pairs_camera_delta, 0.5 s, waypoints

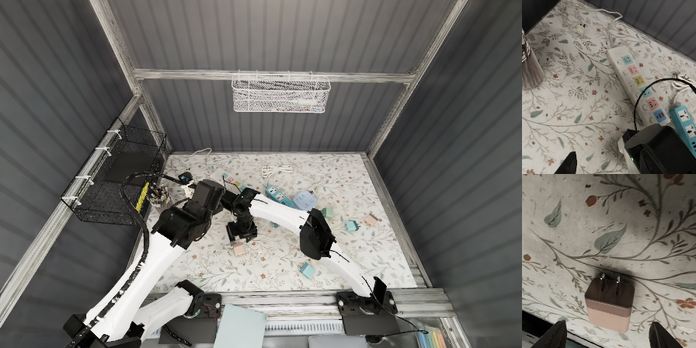R -87 271 853, -20 81 55, 91 -6 42, 63. L -184 86 700, -18 -17 97, 89 -45 8, 48. Camera 887, 1 -63 -78

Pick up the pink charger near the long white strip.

R: position x=-6 y=+17 z=+16 rotation rx=+0.3 ry=-0.1 rz=+0.1 grip=+1 | L: position x=+0 y=+0 z=+0 rotation rx=+0.0 ry=+0.1 rz=+0.0 grip=-1
